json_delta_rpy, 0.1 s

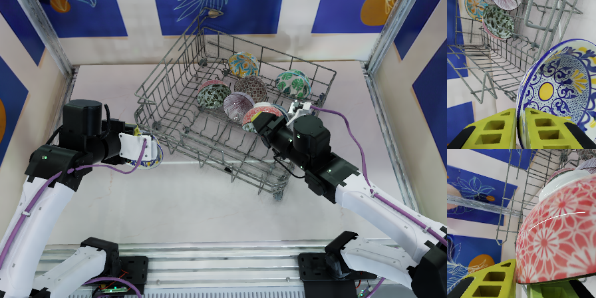R 305 -88 274, 78 58 -24, 0 -39 -92, 6. L 263 209 279, 67 -34 -66, -68 7 -73, 4. Camera -179 -4 938, 52 0 -86, -2 -100 -1

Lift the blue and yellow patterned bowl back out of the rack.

{"right": {"position": {"x": 2.9, "y": -2.9, "z": 0.2}, "rotation": {"roll": 2.5, "pitch": 1.2, "yaw": -0.3}, "grip": 0.00}, "left": {"position": {"x": -5.8, "y": 0.3, "z": -13.6}, "rotation": {"roll": -0.1, "pitch": -0.1, "yaw": -0.9}, "grip": 0.00}}
